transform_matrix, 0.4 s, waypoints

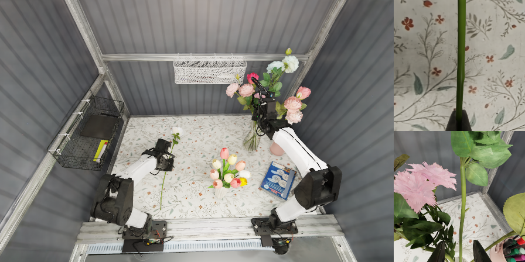R 477 -297 308, 83 -36 -43, -38 -92 3, 30. L 301 222 59, 31 -9 -95, -19 -98 3, 2. Camera -122 65 891, 63 -2 -78, -3 -100 0
right matrix: 0.407 -0.383 0.829 0.477 -0.136 -0.923 -0.359 -0.297 0.903 0.034 -0.428 0.308; gripper: 0.030
left matrix: 0.931 -0.190 0.312 0.301 -0.171 -0.981 -0.086 0.222 0.322 0.027 -0.946 0.059; gripper: 0.002

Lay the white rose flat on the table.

left matrix: 0.941 -0.180 0.287 0.294 -0.171 -0.984 -0.056 0.230 0.293 0.004 -0.956 0.045; gripper: 0.000
